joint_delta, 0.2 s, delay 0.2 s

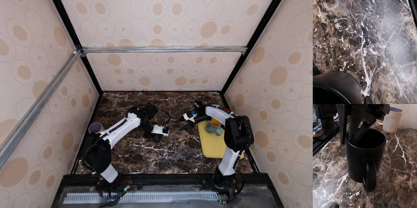R joints 11 109 77 -67 -74 -104, 289 -84 170, -23 94 -27, 96 26 8, 50. L joints -35 93 76 -63 30 69, 218 54 150, -16 -49 -86, -96 29 2, 12. Camera -123 69 885, 63 -1 -77, -1 -100 1

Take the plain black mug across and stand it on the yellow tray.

R503510504446501494501 L493489515480534515488
